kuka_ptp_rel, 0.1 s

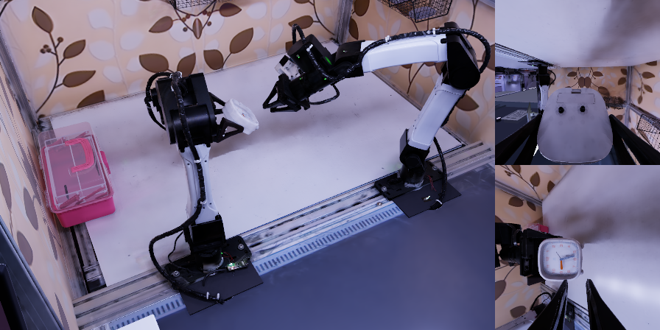R joints 50 80 62 -25 1 64, 257 2 192, 48 55 -68, -6 -75 -66, 23. L joints -10 100 66 -49 69 -99, 295 97 159, -9 -93 -35, 99 -11 1, 88. Camera -621 516 950, 64 -33 -69, -45 -89 0

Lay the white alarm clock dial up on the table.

R: GRIP(24.0)
L: PTP_REL {A1 0.02, A2 0.00, A3 0.12, A4 -0.13, A5 0.00, A6 0.08}
L: GRIP(48.1)
